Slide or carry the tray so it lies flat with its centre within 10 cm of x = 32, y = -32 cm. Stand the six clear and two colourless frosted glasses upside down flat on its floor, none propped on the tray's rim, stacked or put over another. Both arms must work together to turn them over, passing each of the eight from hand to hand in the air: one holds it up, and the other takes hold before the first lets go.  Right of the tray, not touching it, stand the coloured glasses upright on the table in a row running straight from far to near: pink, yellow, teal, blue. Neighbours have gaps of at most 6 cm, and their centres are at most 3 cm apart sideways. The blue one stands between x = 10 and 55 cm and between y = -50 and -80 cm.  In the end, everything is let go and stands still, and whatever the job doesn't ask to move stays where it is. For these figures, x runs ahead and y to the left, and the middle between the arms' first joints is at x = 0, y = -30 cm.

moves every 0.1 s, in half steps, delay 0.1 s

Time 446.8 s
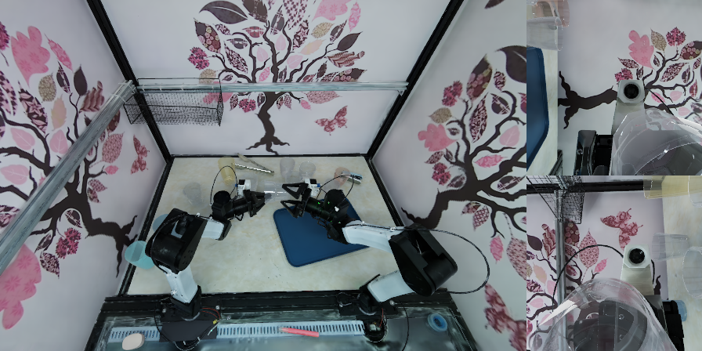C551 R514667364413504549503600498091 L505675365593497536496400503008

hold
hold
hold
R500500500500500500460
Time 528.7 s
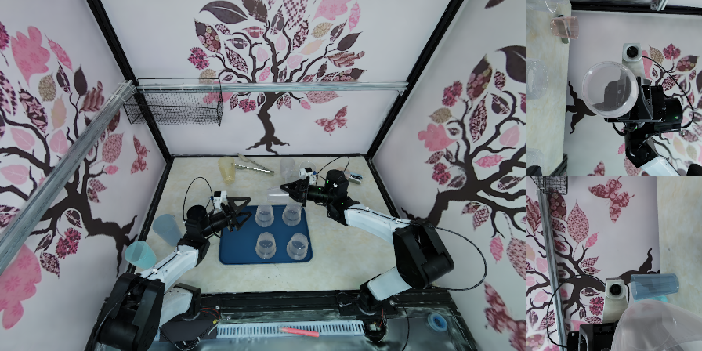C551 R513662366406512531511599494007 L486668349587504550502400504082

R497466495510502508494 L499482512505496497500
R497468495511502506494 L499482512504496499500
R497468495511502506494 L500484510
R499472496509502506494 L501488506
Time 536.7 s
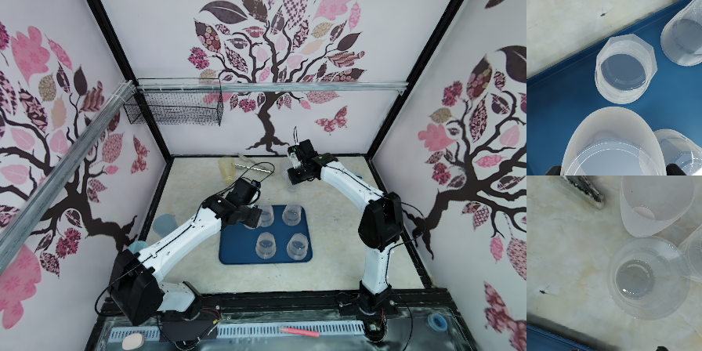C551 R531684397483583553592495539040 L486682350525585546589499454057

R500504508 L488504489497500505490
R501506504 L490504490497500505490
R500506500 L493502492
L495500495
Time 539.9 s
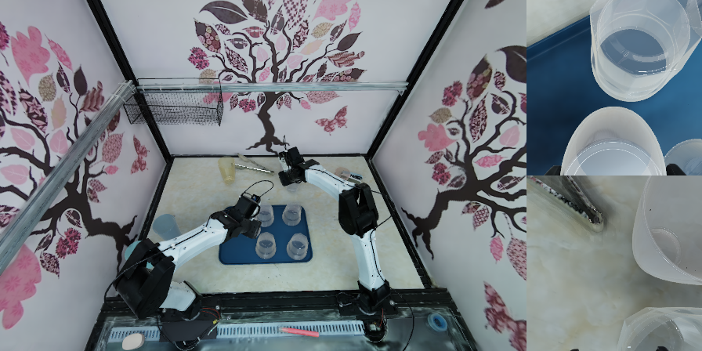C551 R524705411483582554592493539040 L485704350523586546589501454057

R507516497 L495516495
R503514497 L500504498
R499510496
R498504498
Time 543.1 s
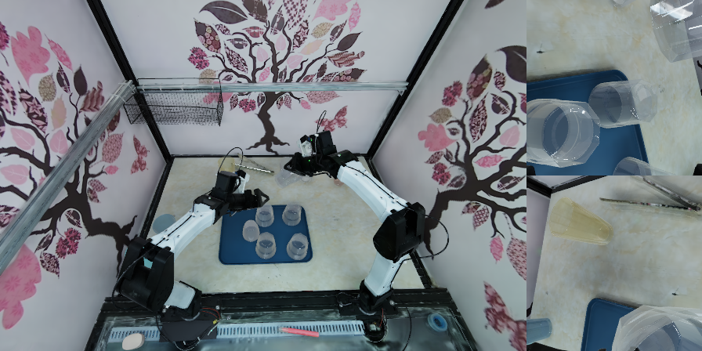C551 R518661387434560546571569513011 L493681363572556541566427483089

R480386451508514594491 L498402481495488417500
R483400447509514590491 L489404473497490420500
R486410444510512586491 L483412466496490421500
R487422446512510578491 L479422463497492430500
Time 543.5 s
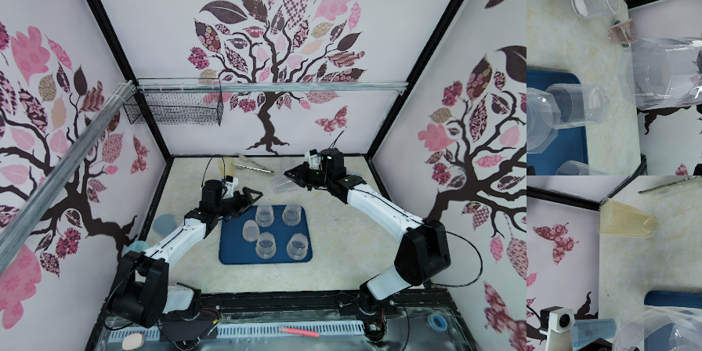C551 R518661378422537551543590500011 L490674359583530546536407495089

R485430448512508570491 L478428460497492436500
R485432456514506560491 L481434465499494447500
R488436463514506550491 L484444468501494457500
R493436474516506538491 L489454475503498468500
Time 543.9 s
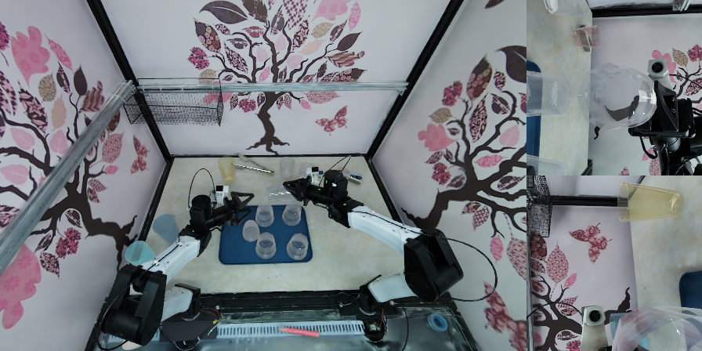C551 R516665370417523551523597493011 L487671354585513550513401503089

R496440481516506530491 L492464480505498477500
R502434490518506522491 L494470489505500485500
R503434495519506518491 L498474491508500491500
R505432497519504514491 L499474496510500494500
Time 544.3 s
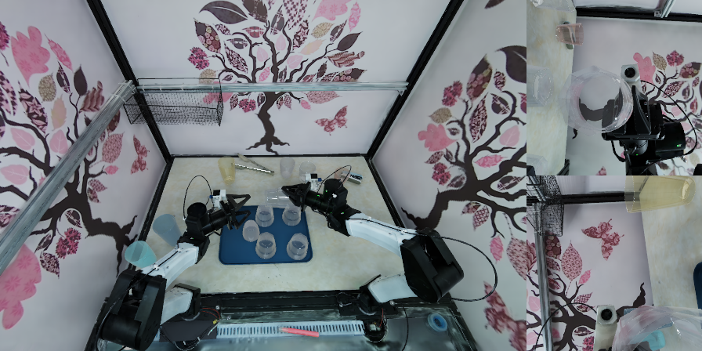C551 R515665368416516552513599491010 L485669352585505552503400505089

R503436497520504512491 L501476494509500496500
R503442497518504512491 L501480496507500497500
R503444497518504512491 L501482496507500497500
R503450497516504510491 L501486496506500499500
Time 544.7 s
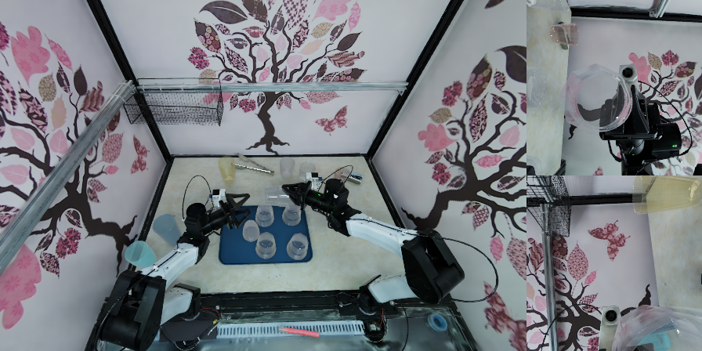C551 R515661368416512553510599494010 L485667352585503552501400503089

R502468498511502506491 L500492498
R502488500 L500496498
hold
R500506502
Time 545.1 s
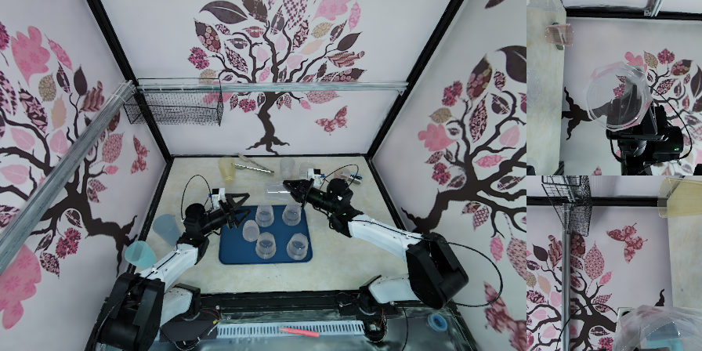C551 R515656367416506554507600500010 L485666351585502552501400502089

R500508502
R500508500
R500506500
R500506500
R500506502
R500506500
R500506500
R500504500
R500506500
R500504500
R500504500
R500504500
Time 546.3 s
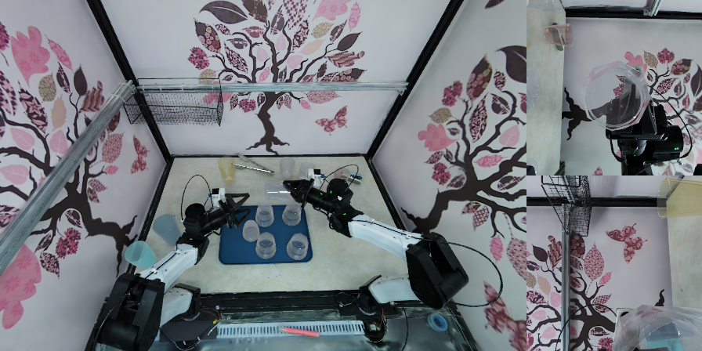C551 R515657367416506554507600499010 L485666351585501552501400501089

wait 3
L507498508
L511494515502500498500
L527494528502502498500
L542490542
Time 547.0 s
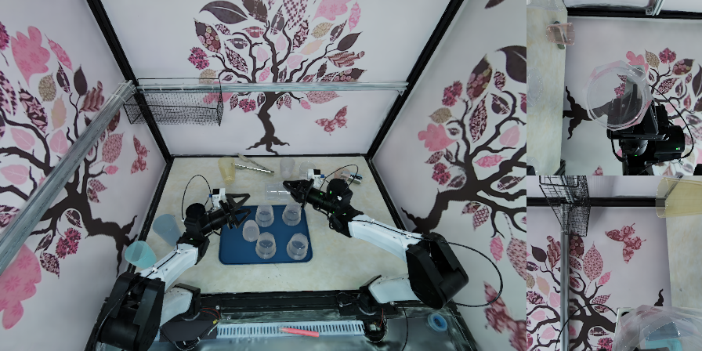C551 R515657367416507554507600499010 L486667352586503551502400503089

L560484554507504497500
L571480558507504497500
L570480554507502497500
L567480549507502495500
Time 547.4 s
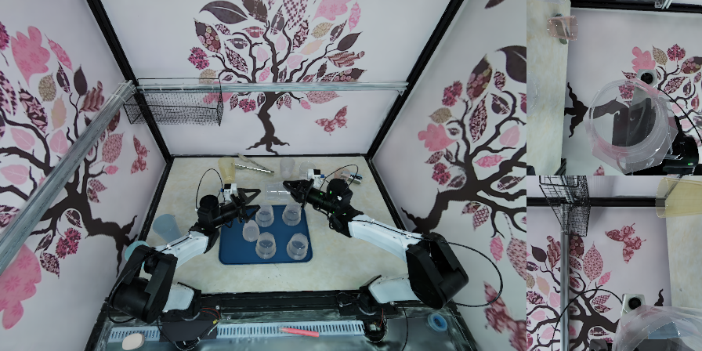C551 R515657367416507554507600499010 L498668359588505547503400505089

L551482538507500495500
L540486531507500495500
L522486519505498497500
L511484515505496495500
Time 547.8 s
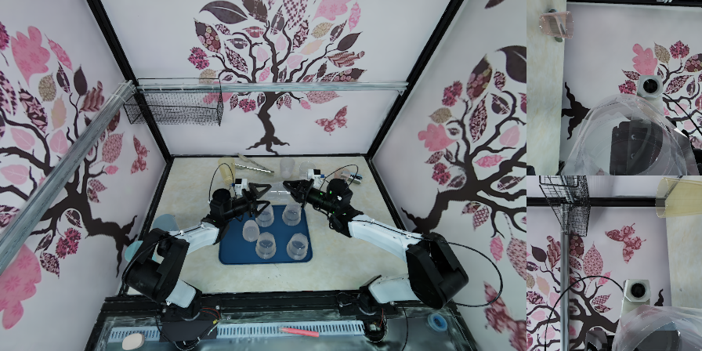C551 R515657367416507554507600499010 L505668363589504545503400504089

L506484511505496497500
L504486511505498497500
L504486509
L504486509
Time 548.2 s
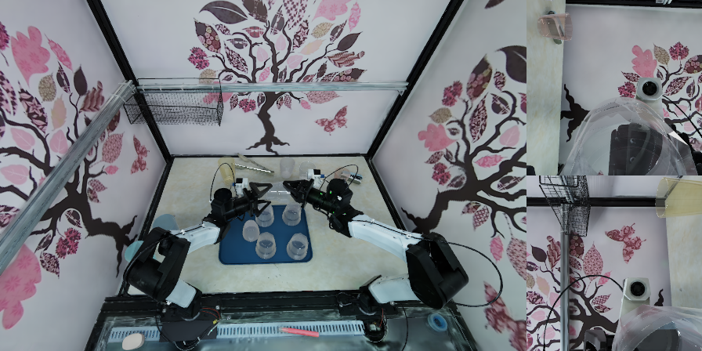C551 R515657367416507554507600499010 L505668363589504546503400504089

L505490507
L503496505
hold
hold
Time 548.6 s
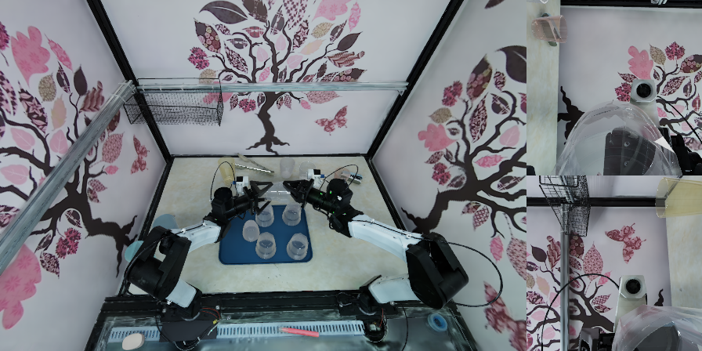C551 R515657367416507554507600499010 L505667364589503546502400502089

hold
hold
hold
hold
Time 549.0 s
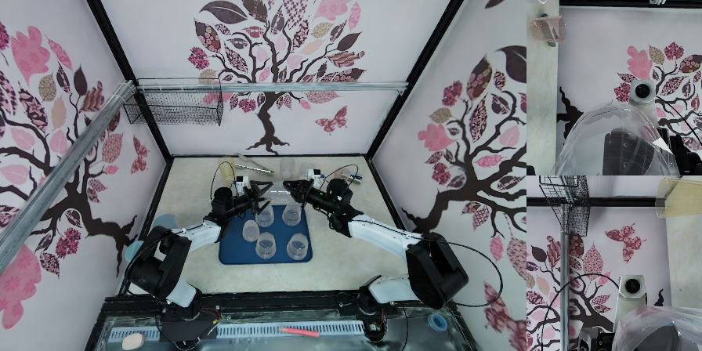C551 R515657367416507554507600499010 L505666364589502546502400502089

hold
L500500500500500500460
L502500500500500500460
L502500500500500500460
L502500500500500500460
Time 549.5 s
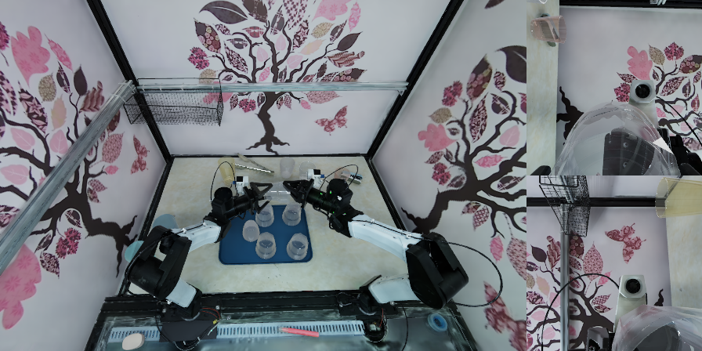C551 R515657367416507554507600499010 L505666364589502546502400502071

L502500500500500500460
hold
R500500500500500500521
R502500500500500500521
R502500500500500500517
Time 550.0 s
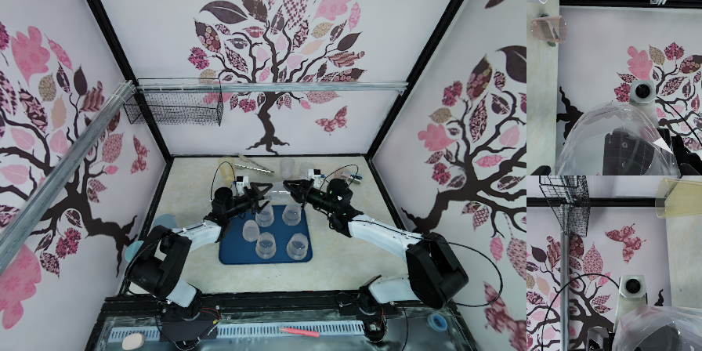C551 R515657367416507554507600499022 L506667364589502546502400502071

L498496502
R510506494498496498500 L484504497500502502490
R519512488497492495500 L475512493497506505490
R543524489497492487500 L457520491495506513490
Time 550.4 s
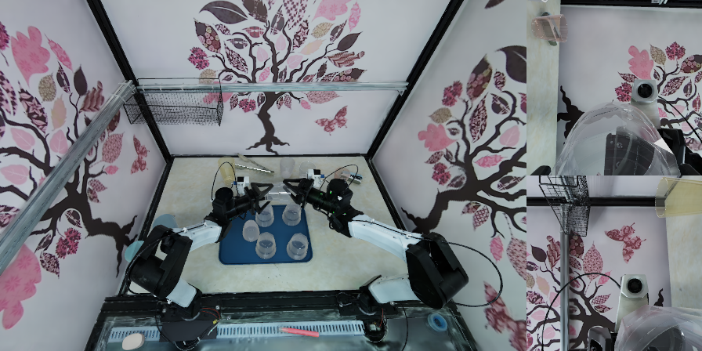C551 R516658367416507553508600498030 L505667364589503546502400503071

R565530493496494481500 L442526492495506522490
R575532502496496471500 L444522486498506530490
R574536508496496460500 L451522479500510537490
R566540518495496448500 L460516477501514543490
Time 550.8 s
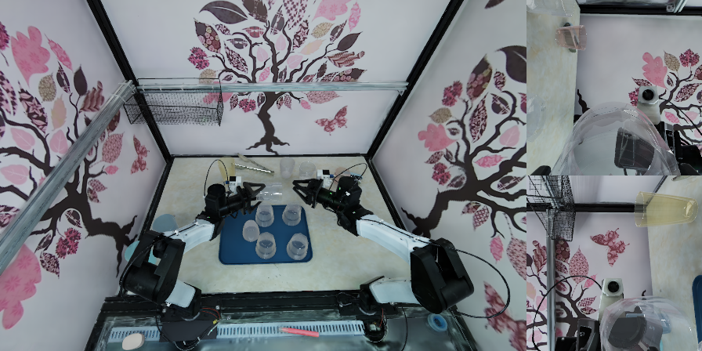C551 R528664370418519555519598495030 L496670365587514547513401505071

R560530527499494440500 L462512477504516550490
R559524539500494433510 L458510475506516559490
R563538548496494425510 L455510472506516567490
R568552554491498418506 L448512475507516573490
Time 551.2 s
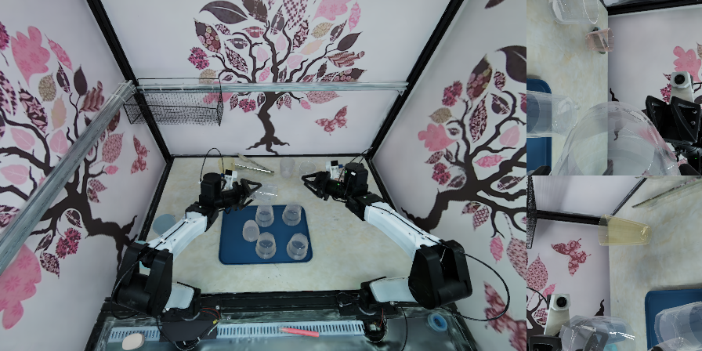C551 R537663378426538556546589499039 L492667366584533544537407498071

R577556553489500416500 L439516479507514579490
R579554552490500414500 L432526481509514584490
R583550551490500414500 L430540483508512588490
R585546553492500412500 L429558487505512589490
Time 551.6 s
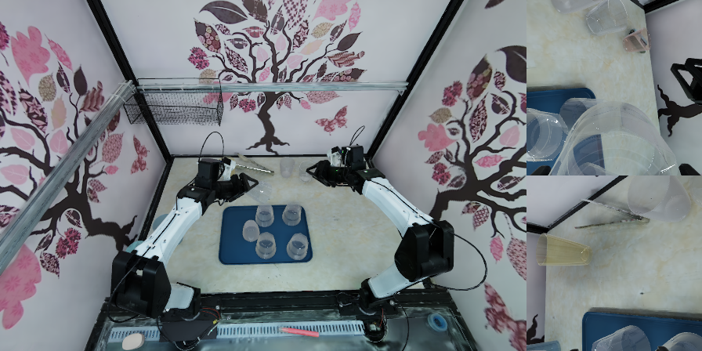C551 R546668391447563557576565498040 L484663367569556546568428486071

R587542553492502414500 L429566489503510589490
R582538555493502417500 L433564490504510587490
R578534558494502421500 L439558489506512585490
R565536557494502431500 L445552490506512577490
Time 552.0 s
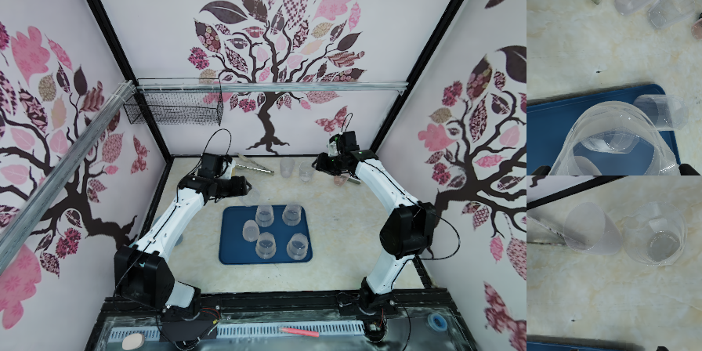C551 R554672402470576557593537498040 L477669368547575548588457481071

R557538557497502440500 L447550491505510571490
R540544550496502454500 L455546492503508560490
R528548543495502466500 L463542490502508549490
R518544530493502476500 L470538487498506538490
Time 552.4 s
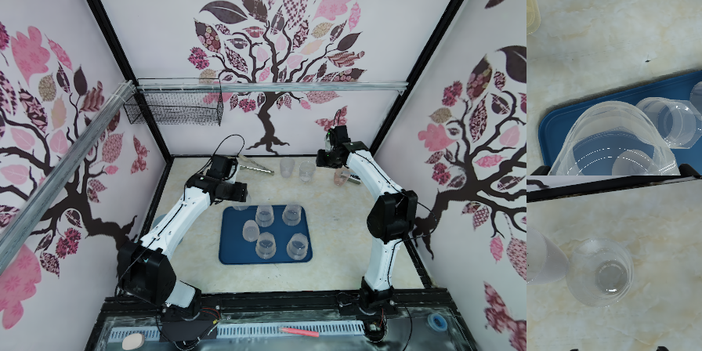C551 R562680414493581558599511498040 L472675369523583550596489474071

R512540519493502484500 L477538485494504529490
R509522508494500490500 L479536483491502521490
R506508501497500493500 L483534482491502514490
R504500499 L486530481490502510490
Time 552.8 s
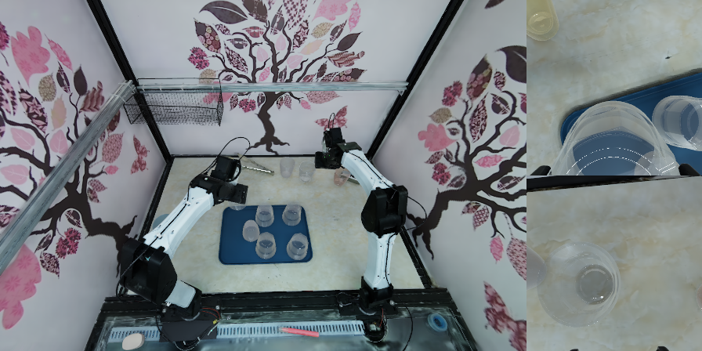C551 R563685417497583556600506497040 L470676369516584552596499473071

R504498499 L488526481490502508490
R504498499 L490526481490502506490
R504498499 L490526481490502506490
R502498498 L490522481490502506490
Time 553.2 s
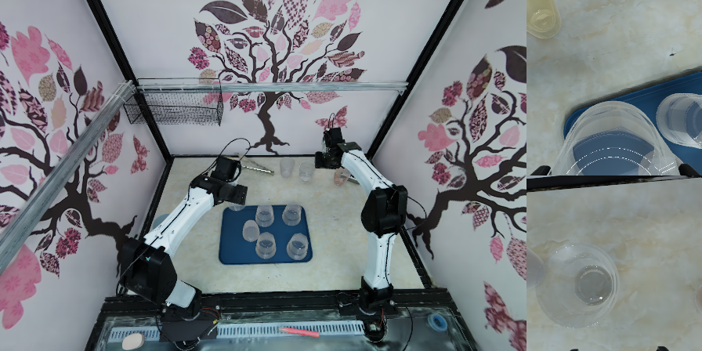C551 R563685417497583556600505497040 L469678368514585550596500473071

L492512488493500503490
L495504493
R501504496
R501506496
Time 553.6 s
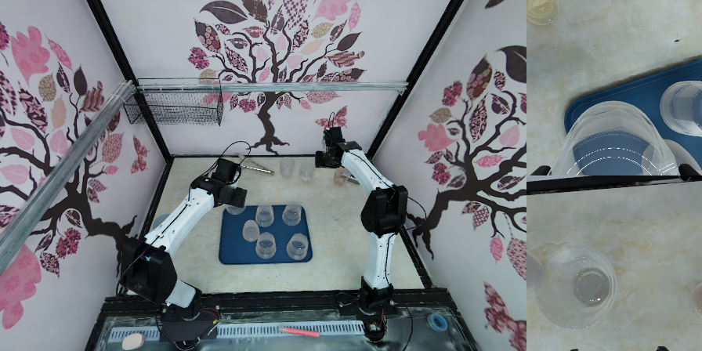C551 R564684417498583556600504497040 L469680367513587548596501472071

R500506498
R500506498
R500504500
hold
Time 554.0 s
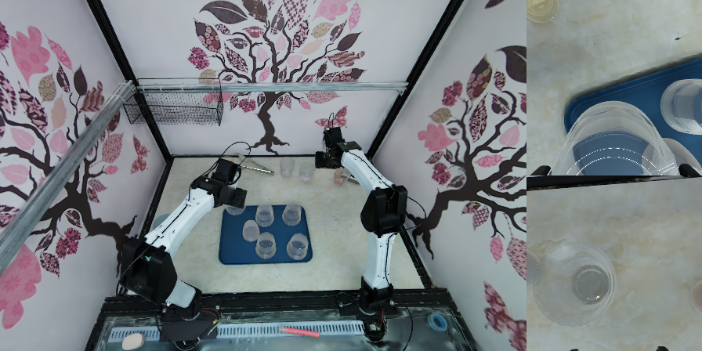C551 R564685416499583556600504497040 L469680366513587547596501472071

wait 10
R498510510 L504504509504500499490
R497520522 L505510515509500496490
R497534542502500500500 L504532517511500496490
R496540558506500501500 L504546519513498495490
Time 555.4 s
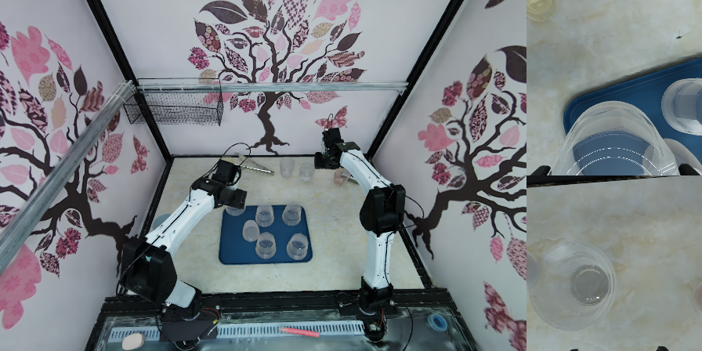C551 R563689418499584554600503497040 L469683366513587548596501472071

R496548567508500502500 L506562518511500496490
R496552567510500502500 L506568518509500496490
R498552555510500502500 L505562515509500498490
R499550543508500502500 L505560515507500497490
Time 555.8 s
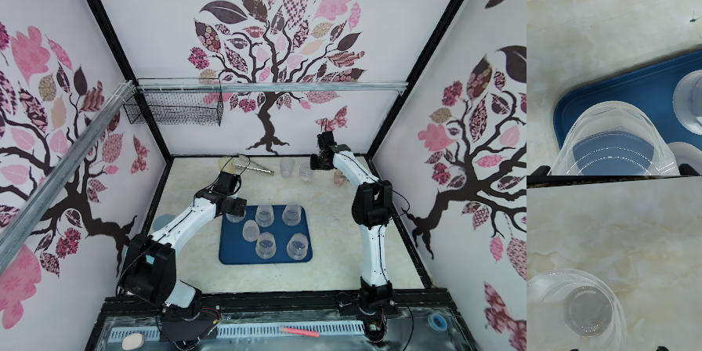C551 R562699426499584554600503497040 L468694365513587547596501472071

R502538531505500503500 L505550513502500498490
R506534522503500503500 L504544511500498500490
R505520515 L506528511
R506506511 L504518511
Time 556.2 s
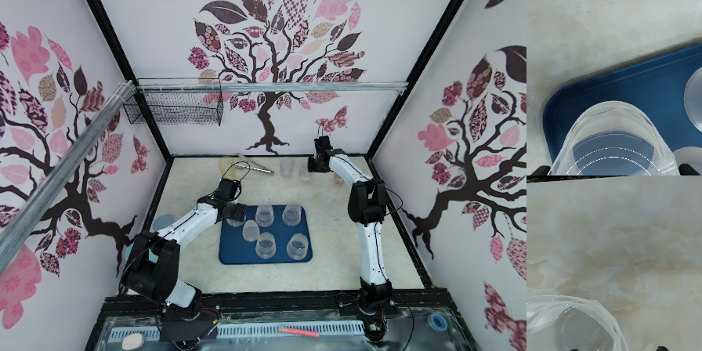C551 R561706429499584554600503498040 L467702364513587547596501472071

R505500507 L503512513
R505500505 L502510511
R505500505 L502512509
R505502505 L500512508
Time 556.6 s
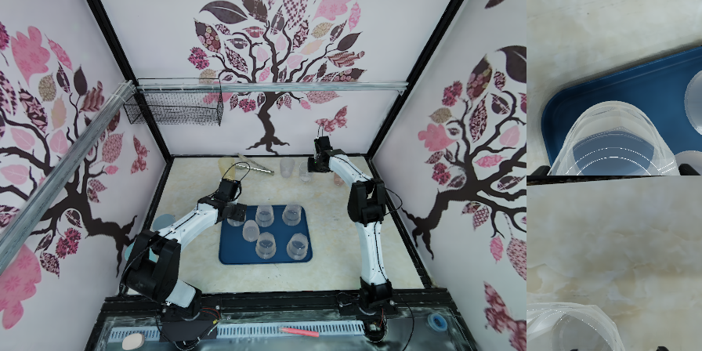C551 R561706430499583555600503497040 L468702365513587548596500473071

R503502503 L501510506
L501506504
R500504498
R498506498
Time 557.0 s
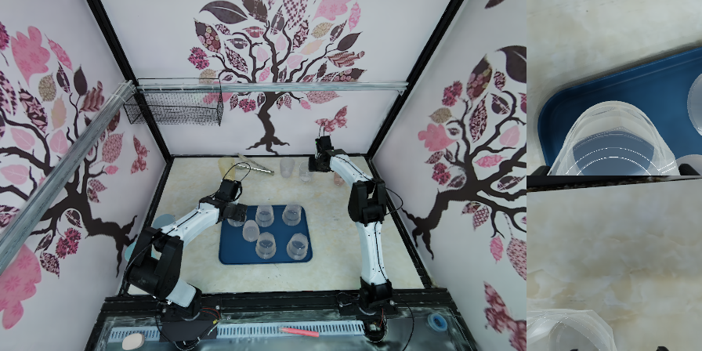C551 R562706431499583556600504497040 L468704366513587548596500473071

R498504498
hold
hold
R500502498498500500460 L500506500
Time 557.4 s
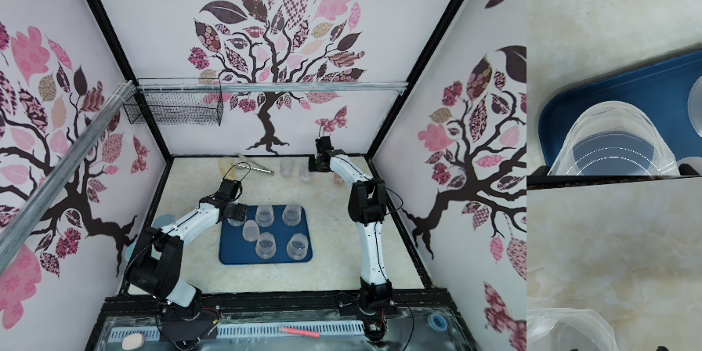C551 R562707431498583556600504497040 L468704366513587548596500473071

R500502500498500500460 L500512502
R500502500498500500483 L500514500500502500516
R500502500498500500491 L498512498500502500516
R500502500498500500491 L498506498500502500515
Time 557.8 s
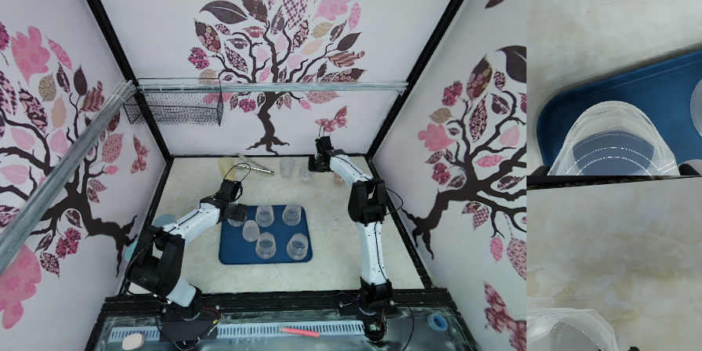C551 R562707431498583556600504497011 L468705366513587548596501473085

R500502500498500500491 L498504498
R501496486 L495498487493500503500
R504490472494500499491 L492492478489500504500
R500468463494500501491 L495470476487502501500
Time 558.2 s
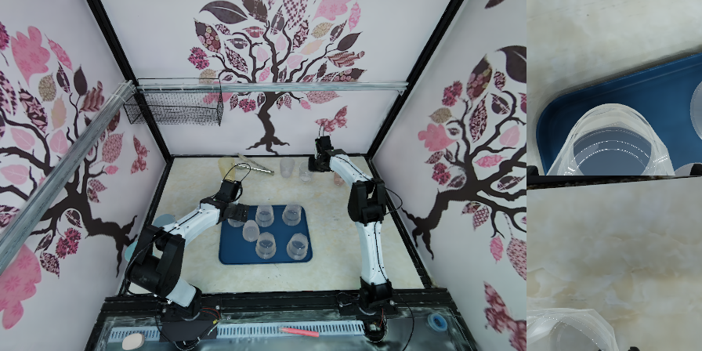C551 R562707431498583556600504497011 L468705366513587548596501473085

R498446454491500502491 L500444480490502500500
R485412458497498514491 L511416494496500489500
R474376468505498524491 L520402500498500481500
R459350464516498540491 L528410504498498469500
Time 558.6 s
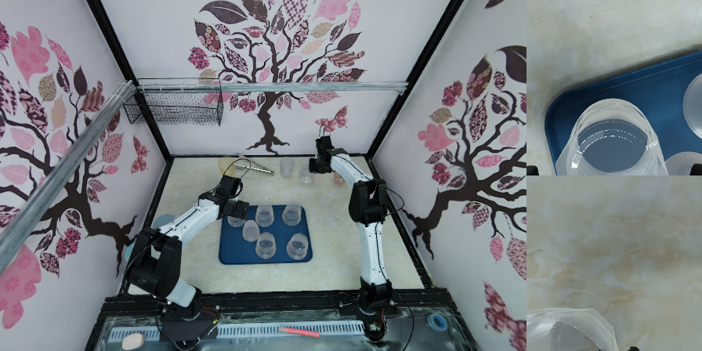C551 R562706425496587549600506498011 L469696367514587547597499474085

R447328460523498554491 L536422506496498462500
R442320436526498567491 L539440508492496451500
R439326423524496577491 L544446514490496443500
R435334412523496585491 L553448520490496434500
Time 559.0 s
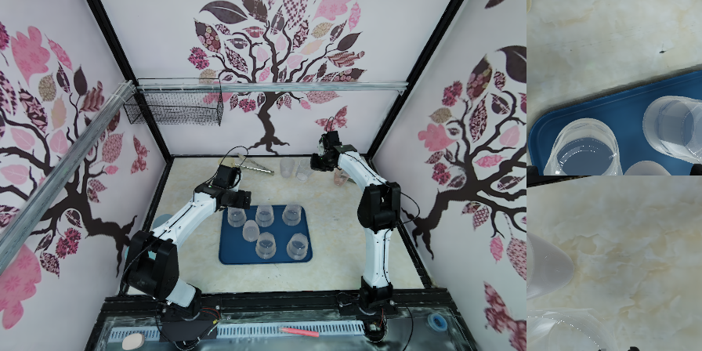C551 R555688415474581552595531499010 L474686370529583548595480477085

R431332410522496589491 L560448527488496430500
R430326407523496591491 L560446525492496425500
R428316407527494594491 L557440520493496421500
R430314407531494595491 L546436504495496419500
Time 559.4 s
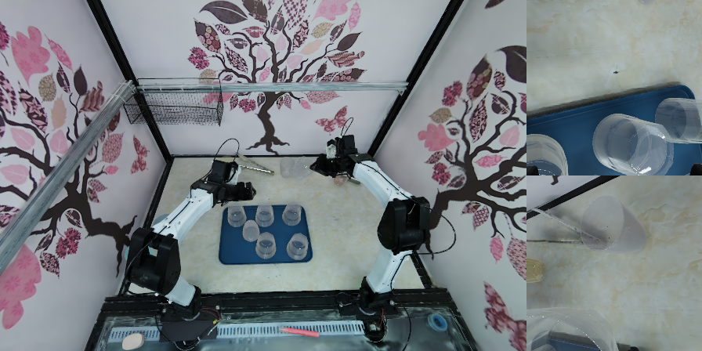C551 R548674401450567554580561499010 L480682374549574547587453483085

R434316406531496595491 L539440488493496421500
R433332404531494593491 L531434472494496421500
R431344401531494593491 L526414467499496418500
R423374402530492588491 L517406457503496419500
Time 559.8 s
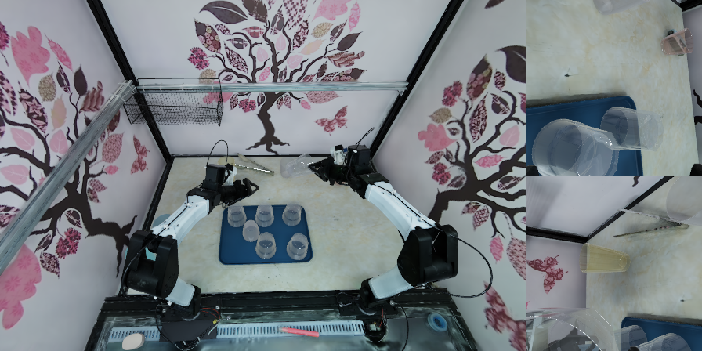C551 R539657385428534560544590502010 L485678372571553547562422494085

R424396404529492584491 L512406452503496419500
R428436417525492575491 L506416442502498425500
R434464428522494568491 L503424437503498429500
R443498451515498554491 L499434438503500437500
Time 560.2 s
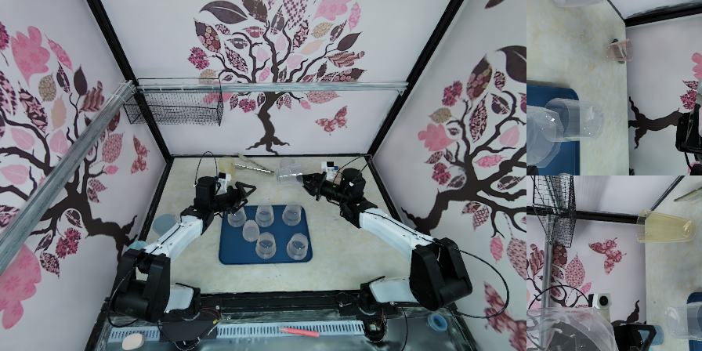C551 R526658372418513556517599503010 L486673365581530550536407499085

R449526471509500543491 L498440442504500444500
R464532488505502532491 L498448451506502454500
R475524495507504524491 L498454454506502464500
R486496497512504521491 L500462463505504475500
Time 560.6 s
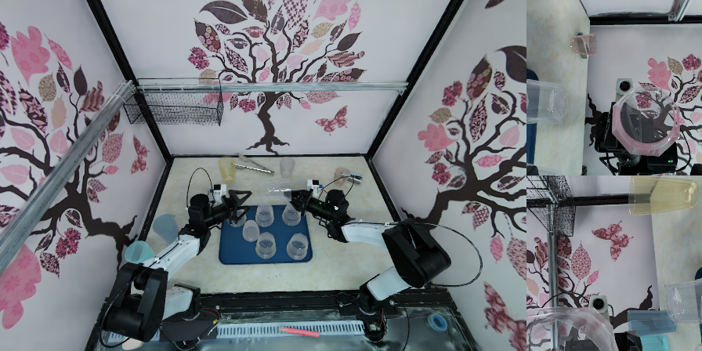C551 R516676368415508553505600493010 L485670356584510553509401504085

R493482496513504517491 L503470468506504481500
R499466496515504516491 L502476480506504489500
R501458494515504514491 L503482484506504493500
R504456493516504512491 L503482488507504495500
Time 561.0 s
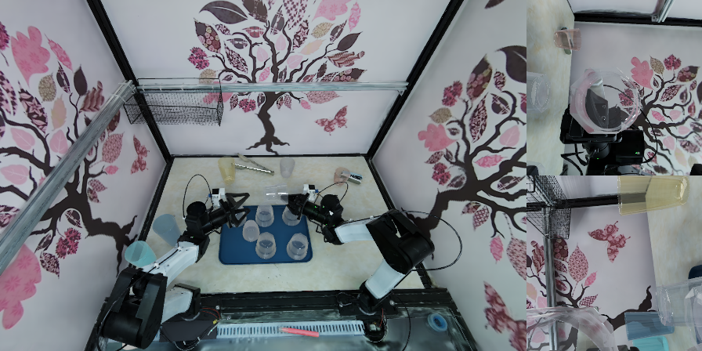C551 R515679368415506553502600492010 L485668353584505553502400505085

R504460493514502511491 L503484488507504497500
R504462493512502509491 L503486488506504499500
R504464493512502509491 L503488488506504499500
R502466492510502508491 L502492490
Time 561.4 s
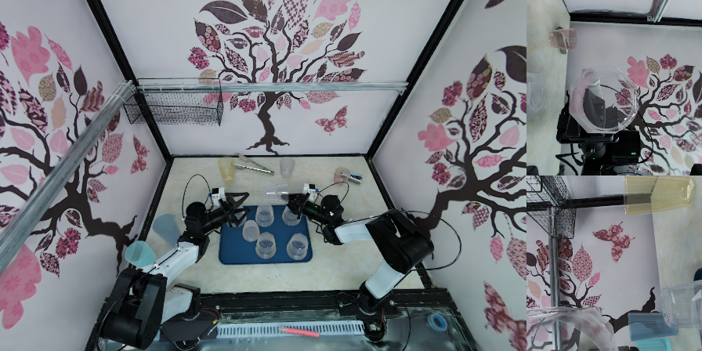C551 R515678368416503554500600494010 L485666353584502554501400503085

R501468494509502508491 L502498492
R501472496507502506491 L503500497
R502478498507502504491
R502486498
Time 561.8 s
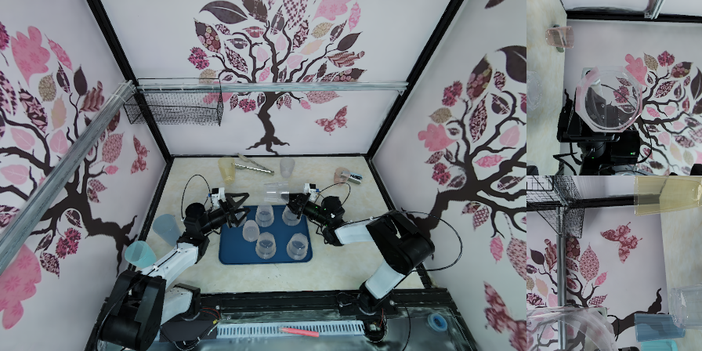C551 R515675367416499554497600498010 L485666352585502552501400502085

hold
hold
R500504500
R500504500
R500504500
R500504500
R500504500
R500504500
R500504500
R500504500
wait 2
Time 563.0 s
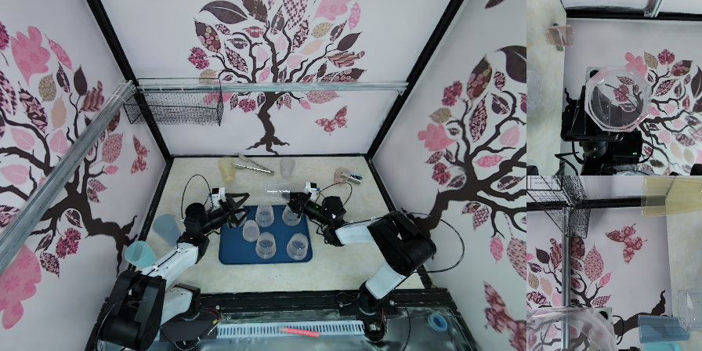C551 R515674367416498555497600499010 L485666352585502552501400502085

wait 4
L505496507
L511494515502500498500
L527492526
L539492537502500498500
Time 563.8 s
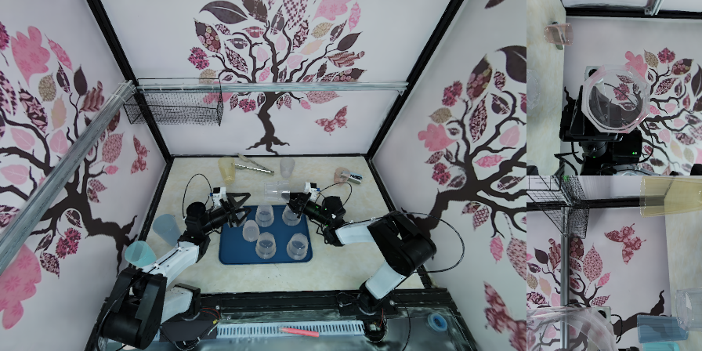C551 R515674367416498555497600499010 L487666353586502550501400502085

L555492547502502500500
L564492553500500500500
L563496548500500500500
L558498543
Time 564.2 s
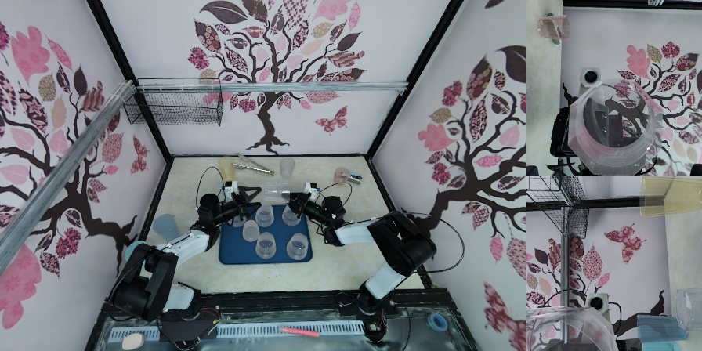C551 R515674367416498555497600499010 L497666359589502546502400502085

L540500533500496498500
L529498527500496498500
L512498519
L503496513
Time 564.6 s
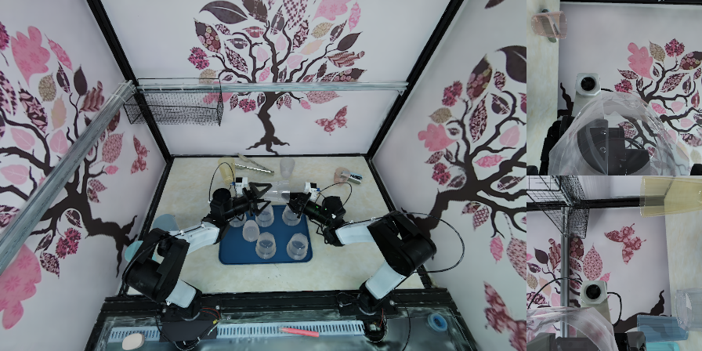C551 R515674367416498555497600499010 L505666363589502545502400502085

L498498510
L498500508
L498500508
L498500508
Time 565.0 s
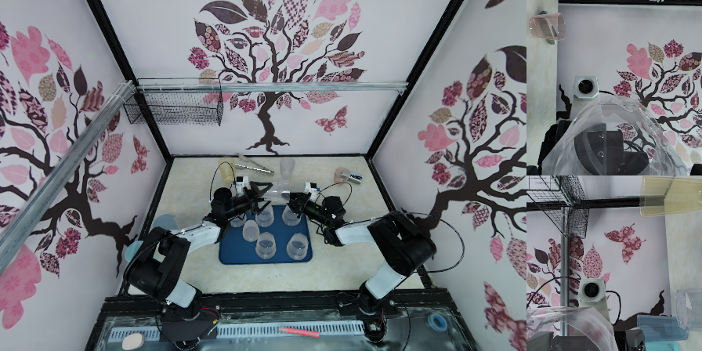C551 R515674367416498555497600499010 L505666363589502546501400501085

L499500506
L499500504
hold
hold
